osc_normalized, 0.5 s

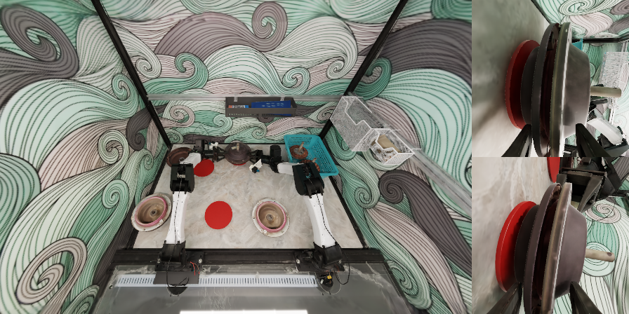R 574 -33 59, 41 88 -24, 6 23 97, 46. L 594 131 60, 20 -95 -22, 2 -22 97, 46. Camera -55 60 795, 65 0 -76, 0 -100 0

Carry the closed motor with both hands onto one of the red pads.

[-0.004, -0.010, 0.010, 0.001, 0.003, 0.002, -0.01, -0.005, 0.004, 0.011, -0.001, 0.001, -0.006, -0.03]
